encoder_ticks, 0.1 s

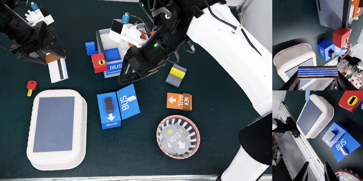R joints 30 107 106 -82 -37 -8, 268 -31 230, -22 57 -79, 57 -58 -58, 25. L joints -7 118 111 -88 35 -1, 365 169 176, -13 -55 -82, -3 -83 56, 59. Camera 1 2 714, 43 -10 -90, -5 -99 9
2389,3264,3259,1109,1624,1958,25,1971,3393,3314,1049,2442,2040,59

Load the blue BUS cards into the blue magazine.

2389,3264,3259,1109,1624,1958,26,1985,3271,3213,1120,2500,2232,18
